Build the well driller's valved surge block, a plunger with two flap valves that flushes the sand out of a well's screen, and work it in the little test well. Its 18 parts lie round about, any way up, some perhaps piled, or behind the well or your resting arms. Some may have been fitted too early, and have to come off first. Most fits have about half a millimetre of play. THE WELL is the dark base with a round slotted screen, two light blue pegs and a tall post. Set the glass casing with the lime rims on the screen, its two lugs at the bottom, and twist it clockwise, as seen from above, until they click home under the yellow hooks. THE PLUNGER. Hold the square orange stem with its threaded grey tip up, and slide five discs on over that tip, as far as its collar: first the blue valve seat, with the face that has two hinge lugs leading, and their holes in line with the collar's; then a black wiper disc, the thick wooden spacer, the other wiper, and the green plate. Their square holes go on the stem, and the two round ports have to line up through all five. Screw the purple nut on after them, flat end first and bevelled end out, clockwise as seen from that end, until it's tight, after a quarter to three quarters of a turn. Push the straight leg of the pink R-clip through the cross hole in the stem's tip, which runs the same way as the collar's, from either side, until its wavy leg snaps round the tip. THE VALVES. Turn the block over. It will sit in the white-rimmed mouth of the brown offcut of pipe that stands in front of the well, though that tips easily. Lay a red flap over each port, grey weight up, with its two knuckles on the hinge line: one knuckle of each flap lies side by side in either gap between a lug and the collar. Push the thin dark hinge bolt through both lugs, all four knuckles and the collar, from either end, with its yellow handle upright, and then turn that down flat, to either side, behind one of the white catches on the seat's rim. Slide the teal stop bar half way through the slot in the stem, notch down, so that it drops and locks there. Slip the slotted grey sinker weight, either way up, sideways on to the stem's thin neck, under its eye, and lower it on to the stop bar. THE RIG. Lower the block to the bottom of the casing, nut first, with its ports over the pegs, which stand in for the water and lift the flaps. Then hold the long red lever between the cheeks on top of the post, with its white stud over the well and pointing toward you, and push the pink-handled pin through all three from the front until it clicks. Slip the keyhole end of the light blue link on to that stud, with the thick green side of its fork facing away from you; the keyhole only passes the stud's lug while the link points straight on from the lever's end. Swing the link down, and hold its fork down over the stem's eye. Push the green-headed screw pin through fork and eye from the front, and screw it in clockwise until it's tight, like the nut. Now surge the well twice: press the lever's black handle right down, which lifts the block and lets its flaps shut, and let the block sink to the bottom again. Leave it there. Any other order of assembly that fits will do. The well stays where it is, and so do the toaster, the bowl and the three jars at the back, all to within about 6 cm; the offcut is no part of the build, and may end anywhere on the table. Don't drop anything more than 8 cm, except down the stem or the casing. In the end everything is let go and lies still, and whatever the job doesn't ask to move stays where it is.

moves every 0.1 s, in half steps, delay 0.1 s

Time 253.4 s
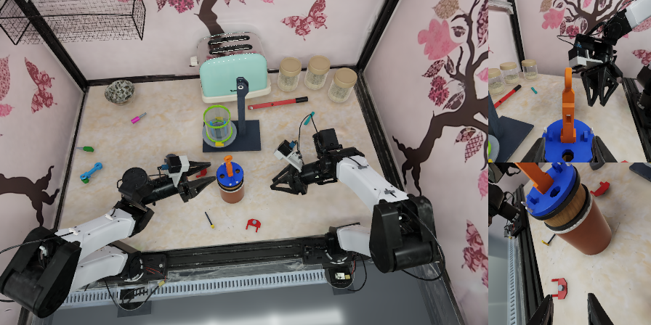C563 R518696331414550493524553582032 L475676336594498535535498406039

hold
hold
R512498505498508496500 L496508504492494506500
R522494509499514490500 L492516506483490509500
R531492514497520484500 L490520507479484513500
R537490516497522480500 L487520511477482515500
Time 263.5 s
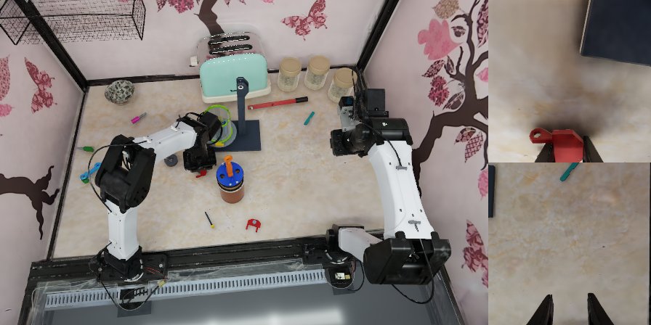C563 R564677354494591542599500513032 L459727358499600501598501519022

hold
hold
hold
R487494477496498508531 L502478500
R473488454489494515531 L500454500
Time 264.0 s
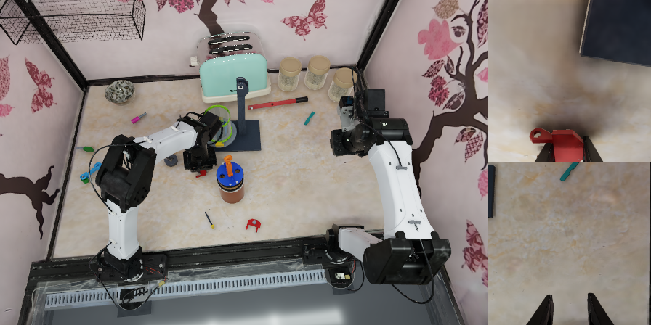C563 R564677353494591542599500513039 L459727358498600501598501519022

R460484434485492523517 L500426504516502497490
R455480419480492527500 L498406506530502496490
R451480417480492529500 L496406504538502494490
R448480421478492529500 L501414510543502490490
R448480423478492529500 L505432514541500488490
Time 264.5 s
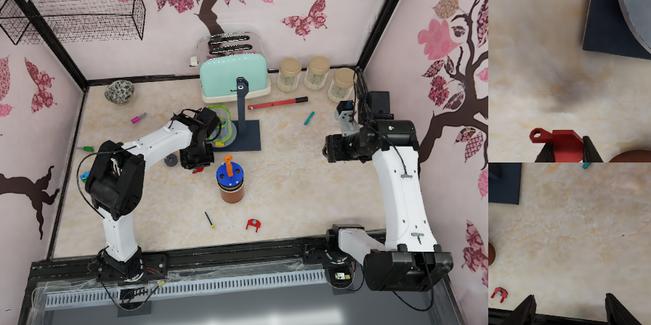C563 R558672345481591536598513517063 L458717358497599511598501518022

R446480425478492529500 L507448518539500488490
R432478432478490533500 L505442514543500488490
R417474437478490537500 L505428512551500487490
R431480452480492531500 L505430512545500487490
R428484468478494531500 L507428516547500487490
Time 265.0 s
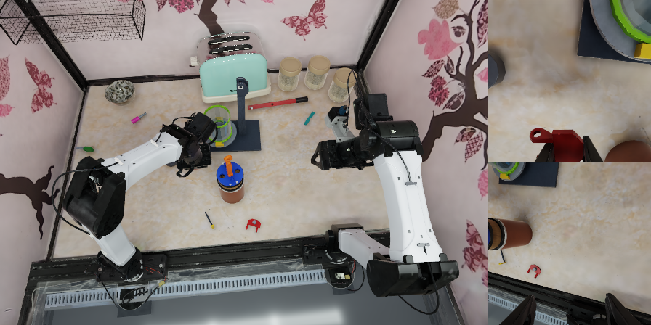C563 R546667336463589527592532523063 L457711358500595531599495515022

R421488483478494533500 L505432518547500487490
R416490491478492533500 L501438510545500489490
R414492505480494533500 L503432510545500487490
R411490519482494533500 L507428514547500485490
R406488527484494533500 L505428514547500485490
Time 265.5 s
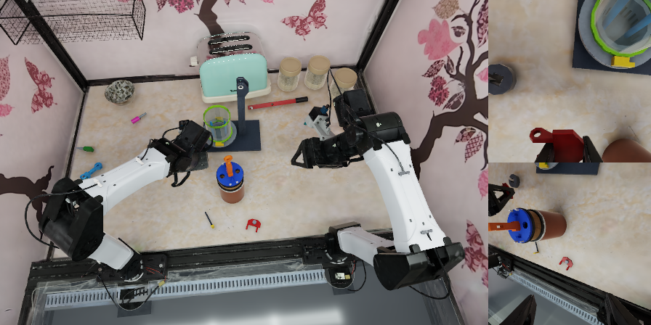C563 R531665335445583513583551524063 L457703358503585552599489512022

R431488522488496527500 L505440512539500486490
R431486520488496527500 L505438512539502486490
R425484520488494529500 L505434512541502486490
R409484523484490533500 L504430508545504487490
R431490516487492525500 L505434510539504488490
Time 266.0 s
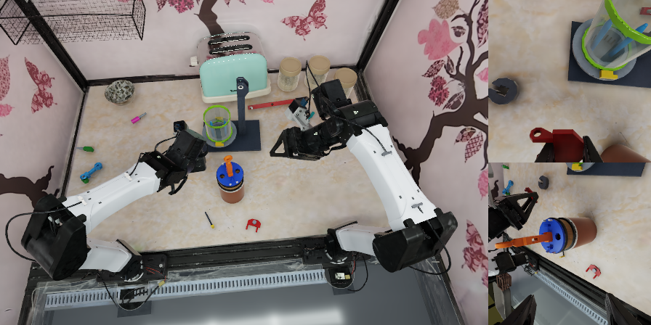C563 R518664340434575505574564523063 L456698357506576565598484510022

R429486516486492527500 L505432510541502486490
R425482518486492529500 L505430510543502486490
R409482521486488533500 L504428504545504487490
R404484525484488535500 L504420504549504485490
R402484524482488535500 L504414506551504483490
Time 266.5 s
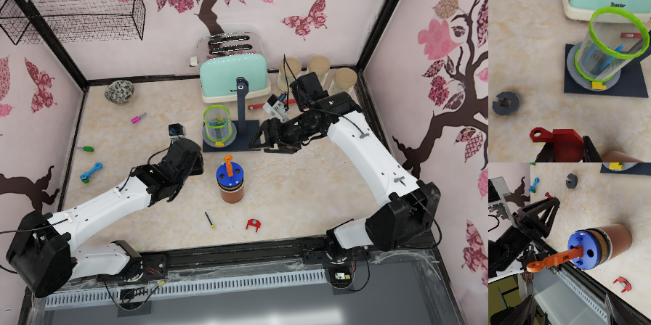C563 R504664344423564495561576521063 L455692357509563577598481505022

R406478525484488535500 L504416506551504483490
R404476527486488537500 L502414506551504483490
R404476525486486537500 L502410504553504483490
R406478525486486537500 L502410500551504483490
R406476527486486537500 L502406500553504481490
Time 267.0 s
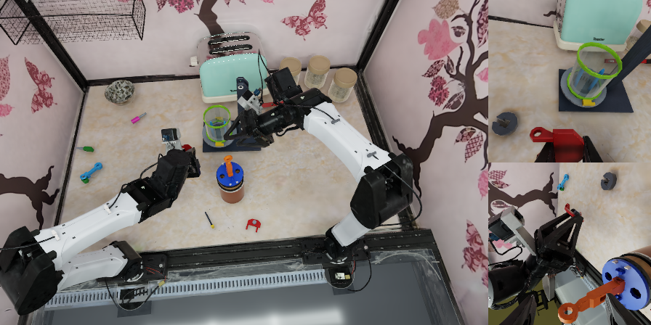C563 R486663350413547483545588517063 L455685356513544589597477497022

R410476527488486535500 L502406498553504481490
R417474523490486533500 L502410498549504481490
R435476518494488528500 L502416496543504482490
R447484511489492519500 L500416496541504482490
R456492507485494513500 L498422494541504482490
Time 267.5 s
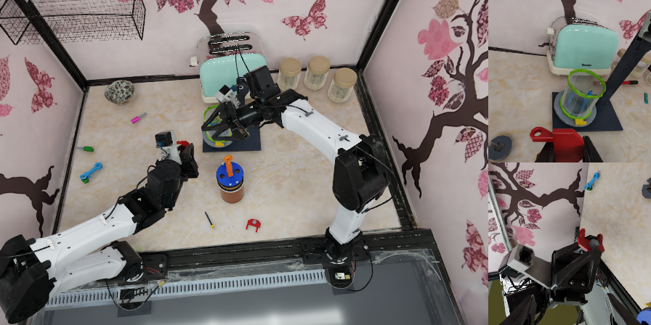C563 R472662355408530475528595512063 L455677356516525596596475491022

R460498504483494509500 L498426492539506484490
R466504502484494507500 L499430490535506484490
R472504500486496505500 L499430490533506484490
R476504501488496505500 L499432490531504484490
R478502501490496505500 L499438490527504486490
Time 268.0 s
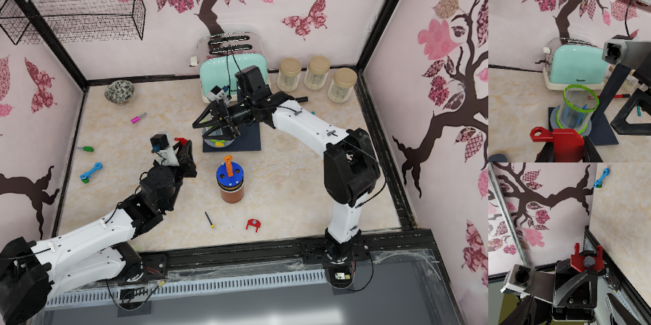C563 R466662357407524472524597504063 L454673356517512598596474486022

R484502499492496504500 L497450486531506492490
R488502497494496504500 L493458484532506498490
R492500496 L493464484530506500490
R492500496 L497456486526506495490
R494502496 L501452490523506491490
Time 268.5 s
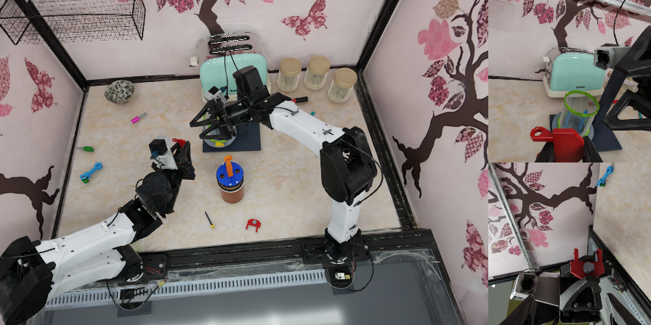C563 R464662358407522471522597501063 L453672355518504598596478484022

R494504496 L501456490519506491490
R494504496 L501464490516506493490
R496502498 L500468492514506493490
L501470490512506493490
L502470492513506491490
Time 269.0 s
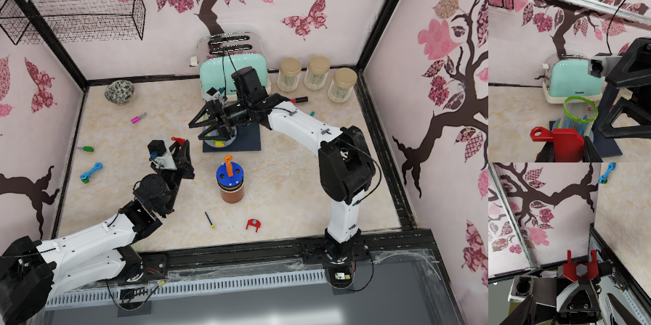C563 R463663357407521469522598500063 L453670354518499598596479482022

L502472492510504493490
L502482496506504494490
L502494498
hold
L502504500
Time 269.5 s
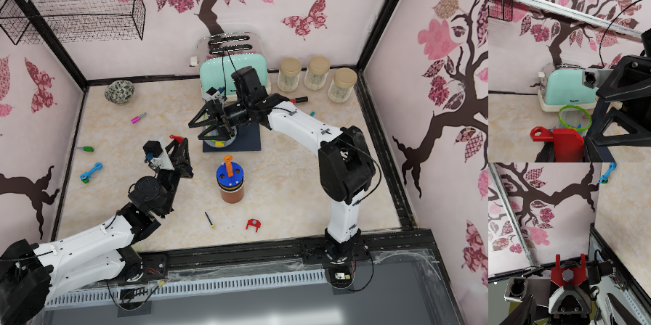C563 R463662357407521469522598500063 L453665354520493598595476479022

L502504500
L500504500
L500504502
L500504502
L500504500
L500504500
L500504502
L500504502
R488502495502500500500
R478504491504500500500
R471504488
R471504490506502502500
R480506499
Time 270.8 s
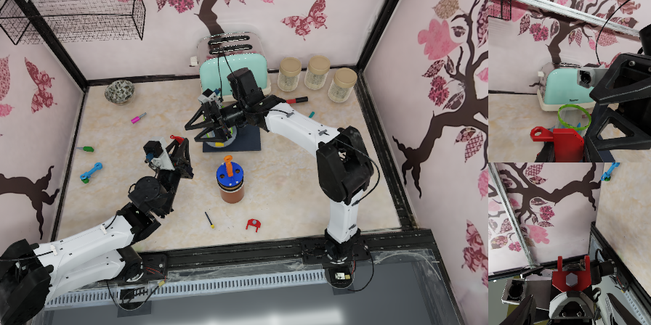C563 R460662355408520467521598502063 L454666354520494598595476479022

R486508503
R488514501
R484518497498504496500
R482522493496502496500
R486524495496502496500
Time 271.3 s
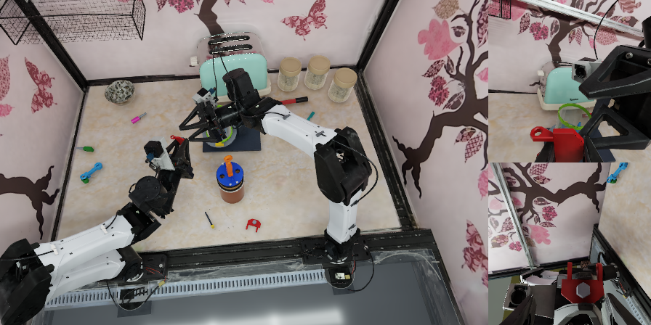C563 R457661354407519468519598504063 L454666354520494598595476479022

R492518500498504496500
R496514504498504496500
R498512504500504496500
R498512502
R500512502
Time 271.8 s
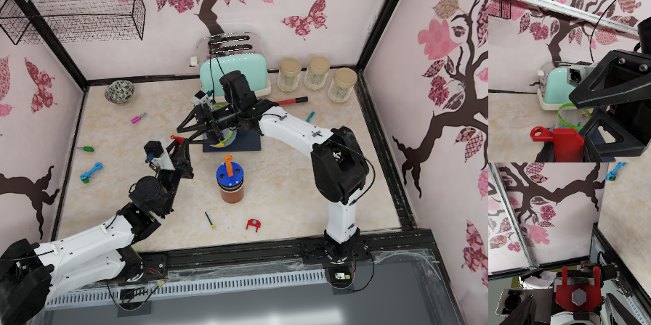C563 R456663354408519467519598503063 L454666354520494598595476479022

R500510502
R500508500
R500508498
R502506498
R502506498
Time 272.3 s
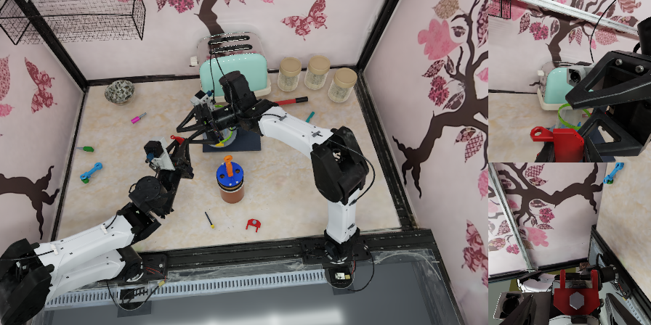C563 R455663354407520469520598503063 L454666354520494598595476479022

R502506498
R502504498
hold
hold
hold
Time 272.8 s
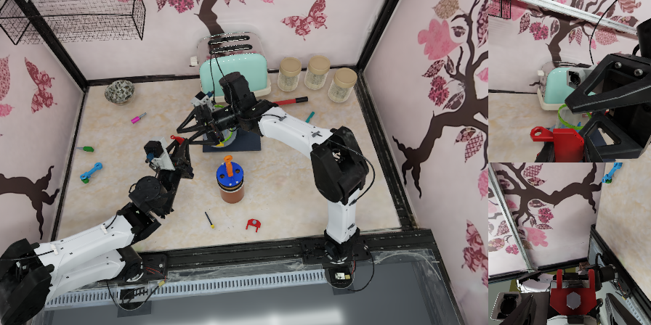C563 R455664354407521469521598503063 L454666354520494598595476479022

R496502498
R490504497500500502500
R488506497
R484506497
R482504499
R484504499
R488502501
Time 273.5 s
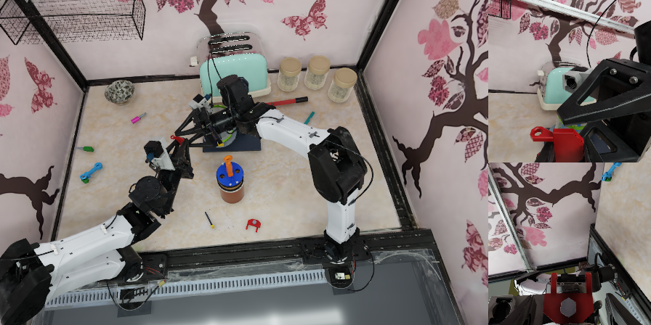C563 R454665352408521468521598503063 L454666354520494598595476479022

R494500504
R496498506
R496496506
R496496506
R498498504
